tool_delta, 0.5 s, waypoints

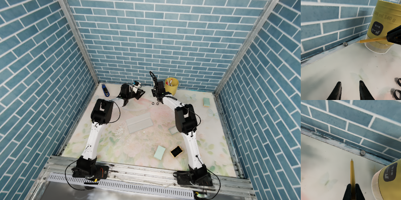R 67 752 740, -8 53 84, 95 -21 23, 6. L -52 795 749, 79 24 57, 61 -18 -77, 26. Camera 861, 1 77 64, 100 -2 0

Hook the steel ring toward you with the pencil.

R511472421534491499494 L530527485485522551500
